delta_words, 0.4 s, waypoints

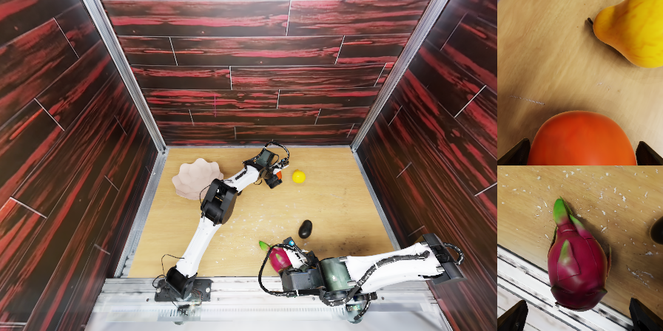R 153 777 170, -23 87 44, 87 -1 48, 90. L 137 863 623, 50 77 40, 44 17 -88, 89. Camera 897, 0 78 63, 100 0 0

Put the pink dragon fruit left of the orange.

R open 1 L left 41 up 45 near 31 tipnear 1 ccw 3 tipleft 1 open 1
